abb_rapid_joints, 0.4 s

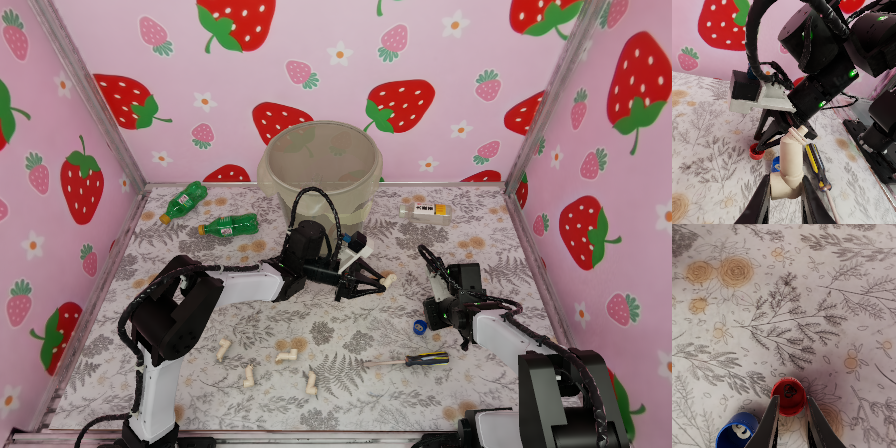R joints 3 75 30 -12 -6 -10, 296 -271 39, 54 13 -83, 26 -97 1, 22. L joints -40 119 72 25 58 5, 296 -132 148, -18 -97 -19, -96 13 24, 23. Camera -146 -43 875, 64 0 -76, -1 -100 -1
T_ROB_R: MoveAbsJ [2.9,75.1,29.9,-11.8,-6.0,-10.3], vmax, fine, tool0;
T_ROB_R: g_MoveTo 22.1;
T_ROB_L: MoveAbsJ [-40.2,119.2,71.6,25.4,58.2,5.0], vmax, fine, tool0;
T_ROB_L: g_MoveTo 22.5;

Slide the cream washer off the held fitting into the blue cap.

T_ROB_R: MoveAbsJ [3.1,73.3,31.8,-15.2,-6.4,-9.9], vmax, fine, tool0;
T_ROB_R: g_MoveTo 22.2;
T_ROB_L: g_MoveTo 12.6;
